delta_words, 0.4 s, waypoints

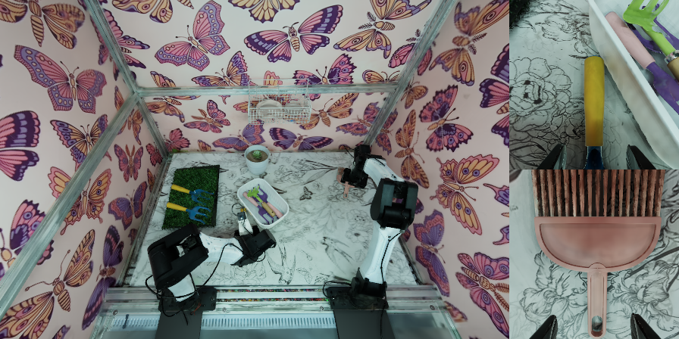R 454 844 596, 9 96 25, 92 1 -38, 53. L -43 858 378, -10 59 80, 97 -12 21, 43. Camera 905, -1 77 63, 100 1 0

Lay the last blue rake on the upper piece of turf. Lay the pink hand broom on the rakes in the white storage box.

R left 1 down 5 near 1 tipnear 1 ccw 1 open 1 L left 1 down 1 near 1 tipaway 0 close 1
